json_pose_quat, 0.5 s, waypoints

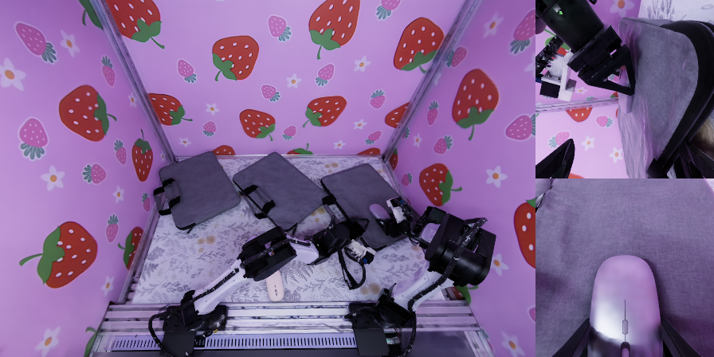R 343 -423 46, 73 30 -62, 38 -92 0, 58. L 286 -298 72, 50 -84 -21, -11 18 -98, 92. Camera -123 63 879, 64 0 -77, -1 -100 -1
{"right": {"position": [0.343, -0.423, 0.046], "rotation": [0.084, -0.881, -0.175, -0.431], "gripper": 0.058}, "left": {"position": [0.286, -0.298, 0.072], "rotation": [0.165, -0.205, 0.750, -0.607], "gripper": 0.092}}

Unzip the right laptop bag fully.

{"right": {"position": [0.339, -0.423, 0.034], "rotation": [0.082, -0.890, -0.171, -0.414], "gripper": 0.051}, "left": {"position": [0.286, -0.295, 0.066], "rotation": [0.166, -0.206, 0.755, -0.600], "gripper": 0.094}}
